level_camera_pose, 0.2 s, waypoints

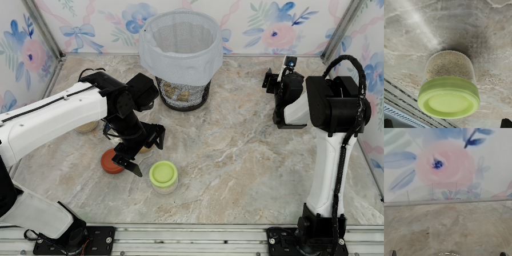R 338 639 690, 19 11 98, 98 -4 -18, 84. L -113 594 305, 26 95 -16, 50 1 86, 93. Camera 714, 0 83 56, 100 0 0
R584660422519511598598496482084 L472648326526595484550501586093

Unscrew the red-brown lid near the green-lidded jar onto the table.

R584661423519510598598497481094 L472648326526595484550501586094
